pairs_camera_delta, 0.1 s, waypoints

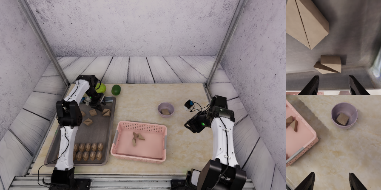R 249 145 802, -35 23 91, 78 -47 42, 55. L -279 83 1050, 33 70 64, 23 -71 66, 46. Camera 887, -2 -67 -74

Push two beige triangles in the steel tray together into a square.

R: position x=+0 y=-1 z=-1 rotation rx=-0.1 ry=+0.1 rz=-0.1 grip=+1 | L: position x=+6 y=+6 z=-5 rotation rx=+8.2 ry=+20.2 rz=+25.6 grip=+40
